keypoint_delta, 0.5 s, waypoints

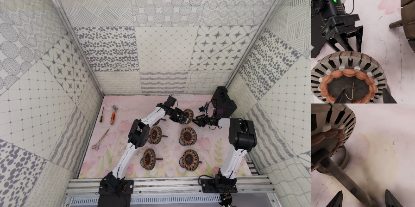R 323 878 549, -67 57 48, 69 24 68, 54. L 208 822 525, 79 61 -2, -47 58 -66, 49. Camera 906, 0 77 63, 100 0 0

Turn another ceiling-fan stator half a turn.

R525458443496498493498496503 L466474454545450511458541546
